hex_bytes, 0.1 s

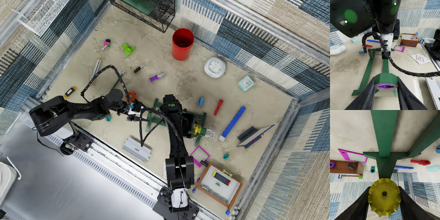R 144 1080 109, 68 71 -20, 28 0 96, 57. L -75 1081 174, 92 27 -27, -28 0 -96, 42. Camera 1189, 0 98 18, 100 0 0

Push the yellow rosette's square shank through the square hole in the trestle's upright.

7E77F881A800800800D56800800800800800800FFF
